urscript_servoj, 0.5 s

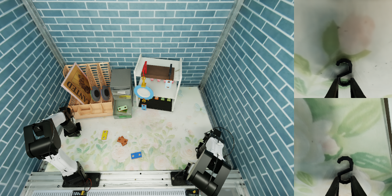R joints -39 68 29 -51 0 76, 118 -401 14, 0 -1 -100, -91 41 0, 21. L joints 22 101 59 -47 0 -4, 274 413 13, 1 0 -100, 43 -90 0, 21. Camera -128 -60 894, 64 -1 -77, -1 -100 1
servoj([-0.6738, 1.1848, 0.5125, -0.8853, 0.0072, 1.3207]) # right
rq_move(197) # right
servoj([0.3856, 1.7626, 1.0224, -0.8174, 0.0015, -0.0646]) # left
rq_move(197) # left

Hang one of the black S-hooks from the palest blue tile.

servoj([-0.2241, 1.0494, 0.6086, -1.1247, 0.0101, 1.5683]) # right
rq_move(210) # right
servoj([0.3666, 1.5477, 1.0278, -0.9168, 0.1446, 0.1124]) # left
rq_move(211) # left
